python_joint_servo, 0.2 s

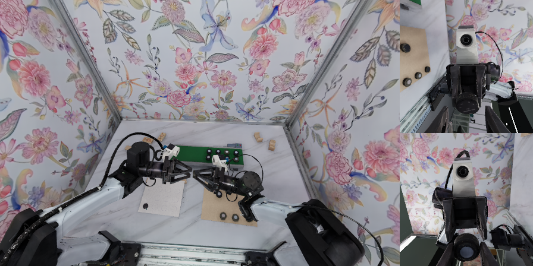R joints 32 88 26 72 -48 101, 239 -8 240, 17 98 14, -4 14 -99, 29. L joints -25 76 42 13 61 -73, 244 30 246, 5 -98 -17, 2 -17 99, 43. Camera -44 -36 809, 65 4 -76, 6 -100 -1
right.servo_j([0.563, 1.528, 0.448, 1.260, -0.829, 1.769])
right.gripper.move(0.029)
left.servo_j([-0.444, 1.324, 0.738, 0.225, 1.071, -1.265])
left.gripper.move(0.043)

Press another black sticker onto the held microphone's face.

right.servo_j([0.563, 1.526, 0.440, 1.259, -0.816, 1.767])
right.gripper.move(0.022)
left.servo_j([-0.415, 1.307, 0.734, 0.191, 1.111, -1.236])
left.gripper.move(0.044)
